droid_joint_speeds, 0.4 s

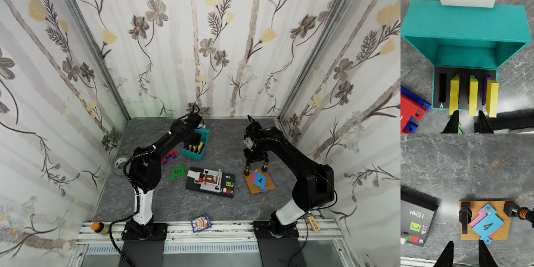R joints 16 93 78 -70 1 4, 298 -224 150, 8 1 -100, 20 -98 1, 29. L joints -29 116 102 -53 -2 -10, 428 80 147, 36 -14 -92, -34 -94 1, 24. Camera -130 52 908, 63 -1 -78, -2 -100 0

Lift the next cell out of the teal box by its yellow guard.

[0.00, 0.00, 0.00, 0.00, 0.00, 0.00, 0.69, 0.00, 0.00, 0.00, 0.01, 0.01, 0.00, 0.76]
